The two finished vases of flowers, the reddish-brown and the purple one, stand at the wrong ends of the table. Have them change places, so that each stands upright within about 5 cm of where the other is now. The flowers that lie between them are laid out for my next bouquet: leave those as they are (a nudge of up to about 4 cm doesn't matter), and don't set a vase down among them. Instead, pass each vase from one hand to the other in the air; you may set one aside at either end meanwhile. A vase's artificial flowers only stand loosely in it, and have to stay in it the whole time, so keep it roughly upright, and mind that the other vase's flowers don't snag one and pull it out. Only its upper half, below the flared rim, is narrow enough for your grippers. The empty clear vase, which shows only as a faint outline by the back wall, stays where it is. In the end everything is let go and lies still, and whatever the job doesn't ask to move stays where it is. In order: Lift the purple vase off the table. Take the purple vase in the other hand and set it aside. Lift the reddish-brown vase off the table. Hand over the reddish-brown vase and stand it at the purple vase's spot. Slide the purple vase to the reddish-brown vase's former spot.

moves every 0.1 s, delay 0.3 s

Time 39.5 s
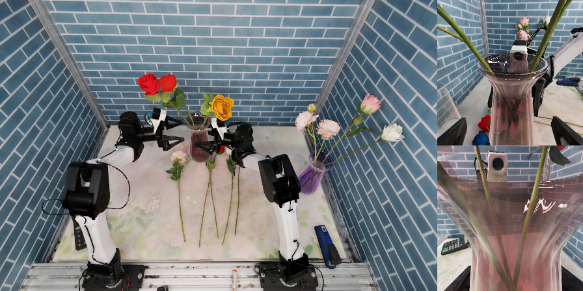C550 R479665402401488506506502600080 L466655400599500514514498401092

hold
hold
hold
hold
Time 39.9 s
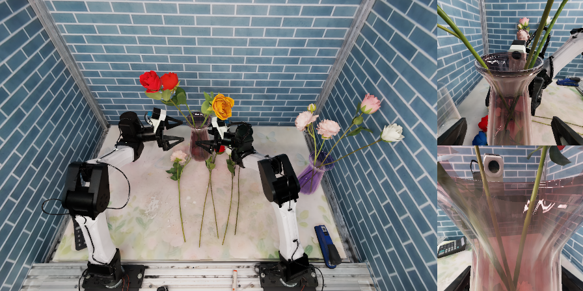C550 R480664403401486508508502600080 L466655400599500514514498401092

L504500501
L509499501
L520498503
L530497505
L526497505
L524497507
L519497508
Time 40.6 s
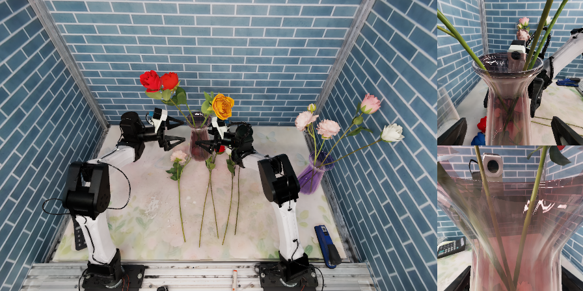C550 R479664403401486508508502600080 L470655400599500514514498401092

L519497510
L516497508
L515497506
L512497505
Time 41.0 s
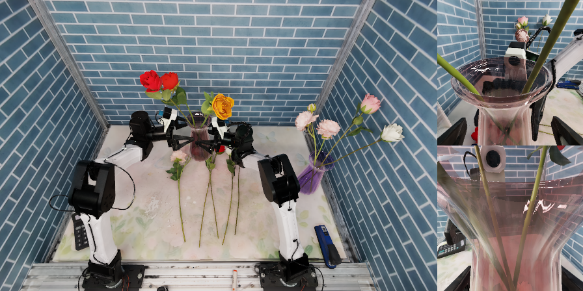C550 R479664403401486508508502600080 L478655401599500513513497401092

L511496506
L511497505
L510497505
L510497505
